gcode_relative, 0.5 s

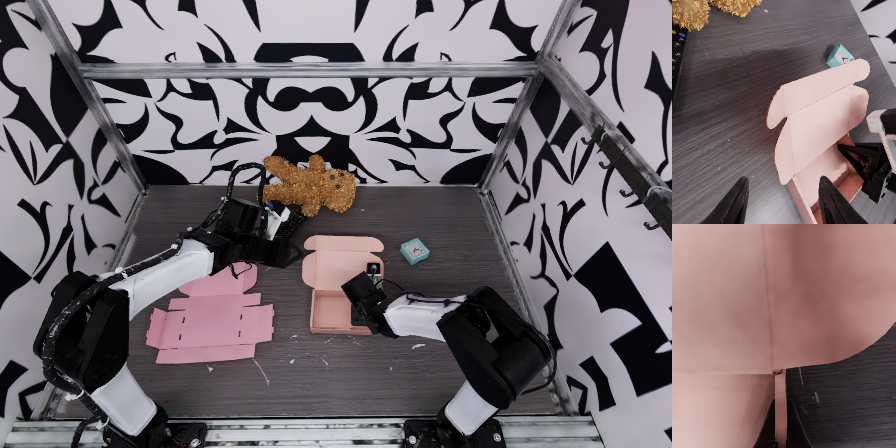R 293 -155 21, 52 -3 -86, -5 -100 1, 5. L 378 41 150, 37 -62 -69, -48 -76 44, 52. Camera -120 -52 878, 63 -2 -78, -1 -100 1

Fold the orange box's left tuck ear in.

T1 G91 G1 X0.5 Y-0.2 Z0.6 A0.0 B0.0 C0.0 S0.0
T2 G91 G1 X8.4 Y-8.3 Z-0.3 A-1.2 B0.9 C0.2 S52.2
